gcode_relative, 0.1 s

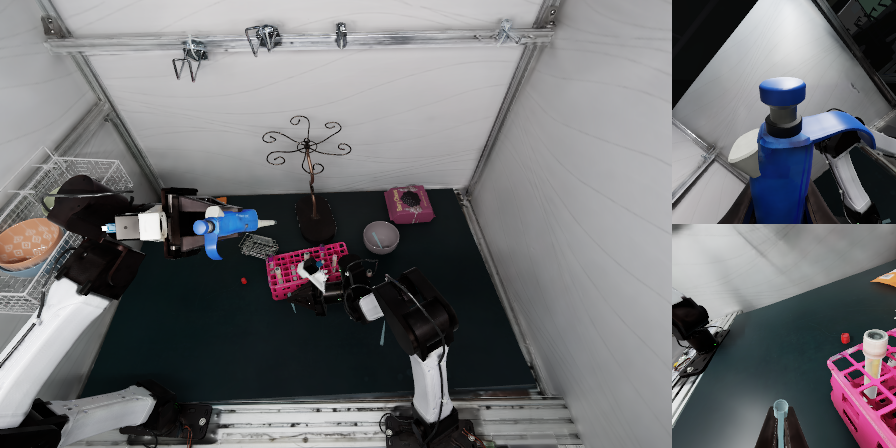R 280 37 96, -10 98 -16, 95 4 -32, 7. L 179 61 524, -8 -99 14, -72 -4 -70, 32. Camera -112 -110 876, 64 5 -77, 6 -100 -1

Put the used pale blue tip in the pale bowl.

T1 G91 G1 X2.7 Y2.9 Z13.2 A1.9 B-3.3 C-0.1 S0.0
T2 G91 G1 X17.2 Y-2.2 Z-16.3 A1.2 B4.9 C1.4 S0.0
